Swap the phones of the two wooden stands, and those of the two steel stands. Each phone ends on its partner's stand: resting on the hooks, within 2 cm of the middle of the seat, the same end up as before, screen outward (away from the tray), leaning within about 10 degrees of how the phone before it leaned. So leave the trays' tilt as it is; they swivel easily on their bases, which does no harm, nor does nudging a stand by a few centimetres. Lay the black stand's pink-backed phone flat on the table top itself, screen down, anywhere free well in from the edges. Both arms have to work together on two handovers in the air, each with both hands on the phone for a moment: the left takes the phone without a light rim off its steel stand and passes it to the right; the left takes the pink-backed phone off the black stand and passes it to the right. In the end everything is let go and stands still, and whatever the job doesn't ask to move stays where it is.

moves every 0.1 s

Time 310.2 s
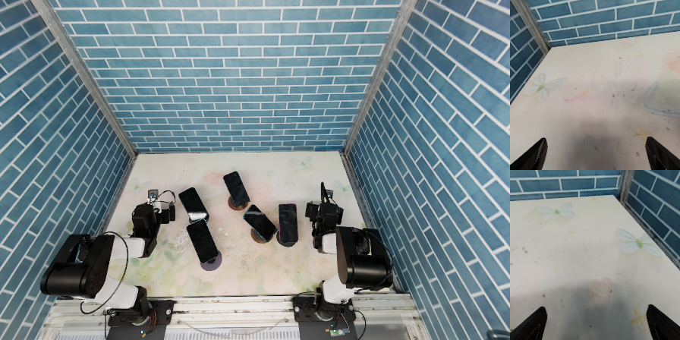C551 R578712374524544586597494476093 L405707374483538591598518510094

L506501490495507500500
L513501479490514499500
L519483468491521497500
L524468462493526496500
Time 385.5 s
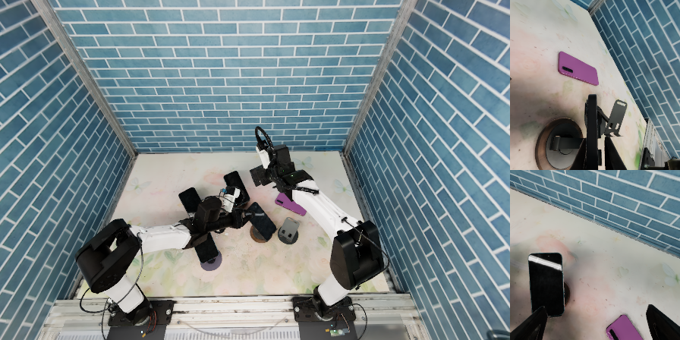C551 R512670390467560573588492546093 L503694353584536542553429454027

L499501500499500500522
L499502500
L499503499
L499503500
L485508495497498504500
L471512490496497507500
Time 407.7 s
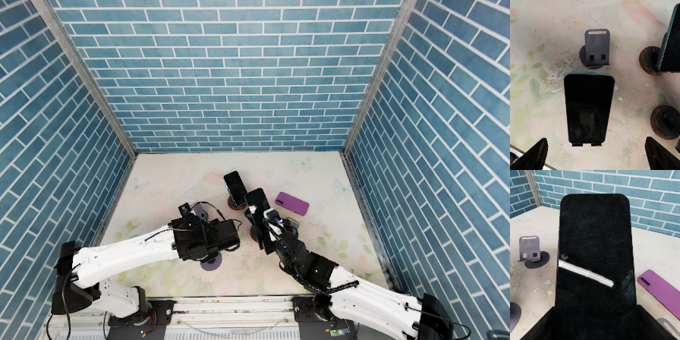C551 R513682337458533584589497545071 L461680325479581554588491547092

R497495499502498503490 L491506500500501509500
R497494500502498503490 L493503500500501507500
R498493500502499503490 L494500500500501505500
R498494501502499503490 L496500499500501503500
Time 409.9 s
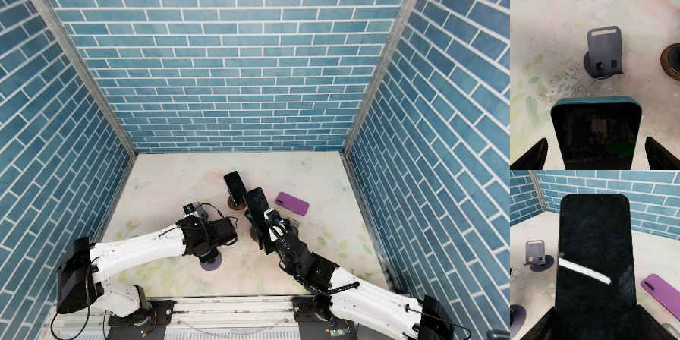C551 R512680337455530584588499547071 L455694333473580554590501544092

L501504507502499496500
L500503507502498496500
L500502507502498496500
L500502507502498496500
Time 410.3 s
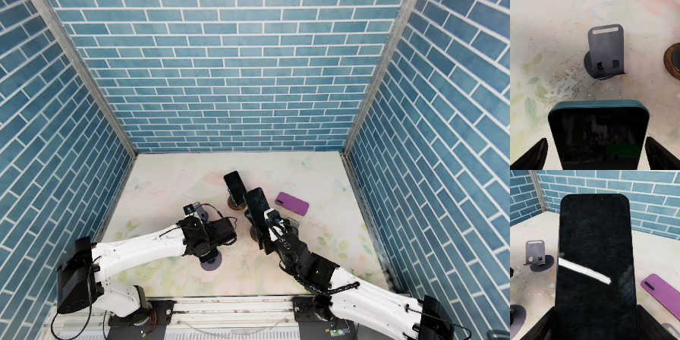C551 R512680337455530584588499547071 L454696333472580554590502544092

L500501506502498496500
L501499506502498496500
L502498506502498495500
L503497506502498496500
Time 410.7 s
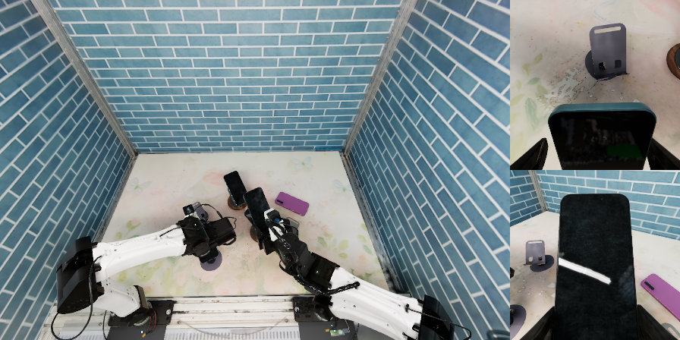C551 R512680337455530584588499547071 L454697334472580554590502544092

L503497505502498496500
L503497505502498496500
L503497504502499496500
L503497503502499496500
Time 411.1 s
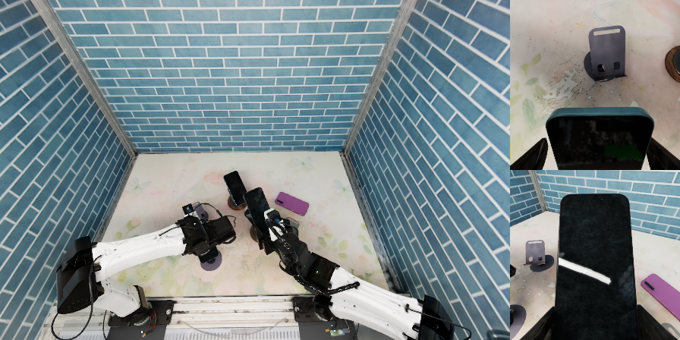C551 R512680337455530584588499547071 L454696335473579554589500545092

L502498502
hold
hold
hold
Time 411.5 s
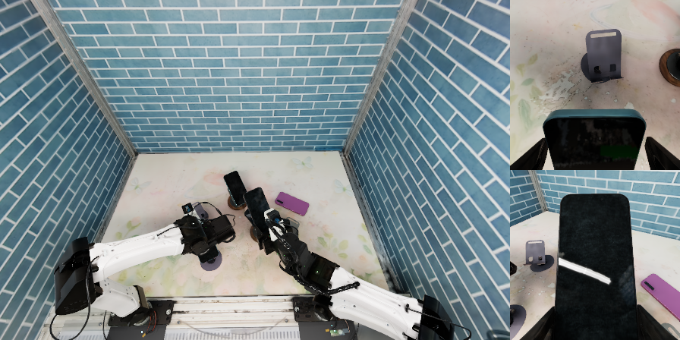C551 R512680337455530584588499547071 L455696335475579555589497545092

L499502499
L499501499
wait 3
L500500499499500500493
L500500499499500500493
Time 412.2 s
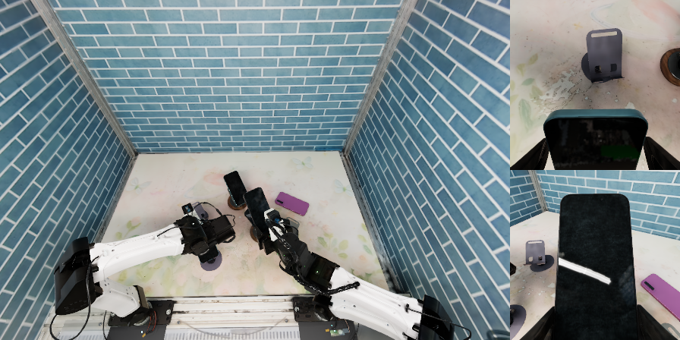C551 R512680337455530584588499547071 L455696335474579555589497545088

L500500499499500500486
L500500499499500500486
L500500499499500500486
L500500499499500500486
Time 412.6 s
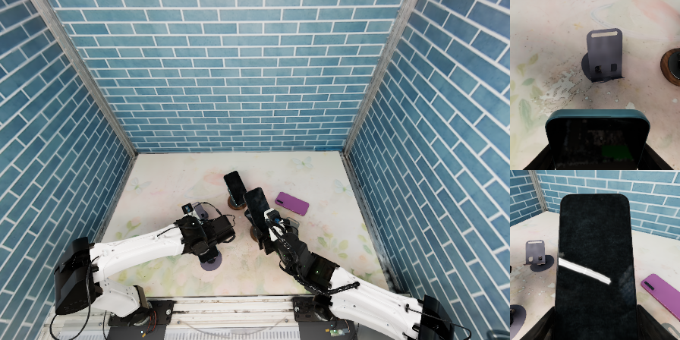C551 R512680337455530584588499547071 L455696335474579555589497545071

L500500499499500500486
L500500499499500500493
L500500499499500500493
L498497502499501501493
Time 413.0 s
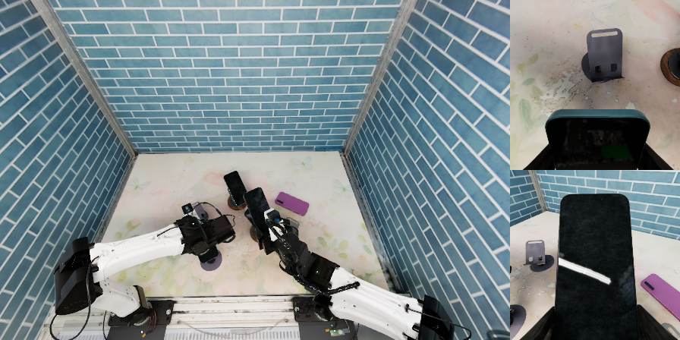C551 R512680337455530584588499547071 L454696335474579555589497545071

L496495505498502502490
R497498500501503502490 L495491508498502502490
R494496501502505505490 L496487510
R488497498502506506490 L498477510
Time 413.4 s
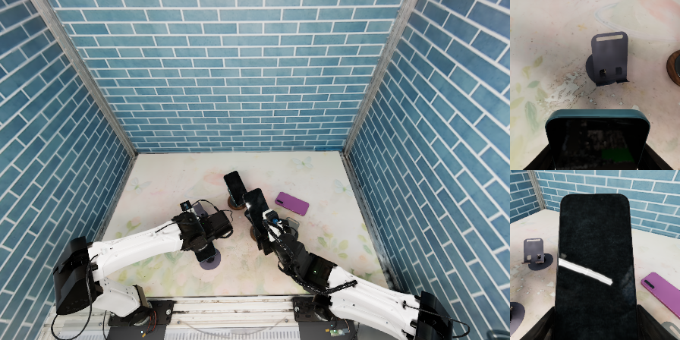C551 R511682337456531584589498546071 L452695337473581552589500546071

R483496496503506508490 L500468509
R478496495503506508490 L496459505500502499490
R476496494503505508490 L490454500498502498490
R481493496503505508490 L486459497498502499490
